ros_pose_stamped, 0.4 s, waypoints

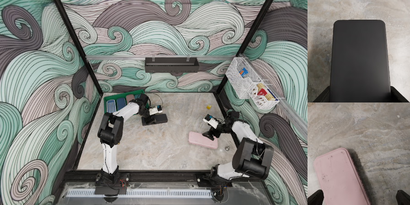R 291 -314 110, 36 49 -79, 79 -61 -1, 94. L 383 54 98, 6 -58 -81, -98 -19 6, 69. Camera -128 50 895, 65 1 -76, 1 -100 -1
right_pose: {position: {x: 0.2905, y: -0.3143, z: 0.1104}, orientation: {x: -0.849, y: -0.418, z: -0.287, w: 0.147}}
right_gripper: {position: 0.0937}
left_pose: {position: {x: 0.3829, y: 0.0536, z: 0.0982}, orientation: {x: 0.739, y: -0.600, z: 0.218, w: 0.216}}
left_gripper: {position: 0.0693}

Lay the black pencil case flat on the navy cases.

right_pose: {position: {x: 0.2684, y: -0.3065, z: 0.0966}, orientation: {x: -0.788, y: -0.519, z: -0.256, w: 0.208}}
left_pose: {position: {x: 0.4179, y: 0.0976, z: 0.1240}, orientation: {x: 0.808, y: -0.494, z: 0.273, w: 0.172}}
left_gripper: {position: 0.0287}
